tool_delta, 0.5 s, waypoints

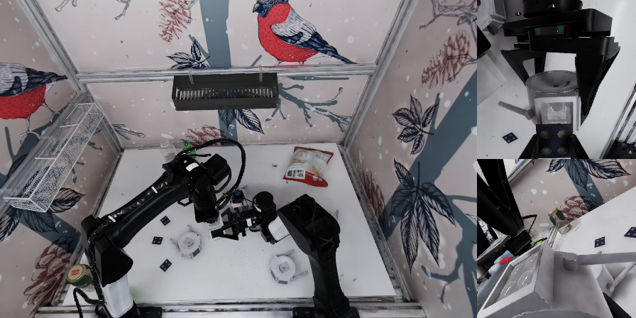R -96 770 353, -97 1 -26, -20 59 78, 78. L -109 694 355, 9 100 1, 22 -1 -98, 28. Camera 895, -2 76 65, 100 3 0

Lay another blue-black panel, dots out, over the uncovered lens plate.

R500500500500500500488 L506501503501501497495
